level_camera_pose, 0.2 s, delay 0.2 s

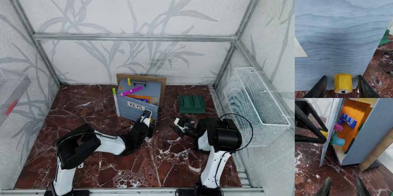R 151 802 514, -81 11 57, 49 -40 77, 36. L 26 785 512, 37 30 88, 92 1 -39, 51. Camera 902, 1 76 65, 100 -2 0
R538701378419511557549460577036 L506696378537530588592501461051

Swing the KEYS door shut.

R538701378419511557549460577037 L508697384522529593597501477051
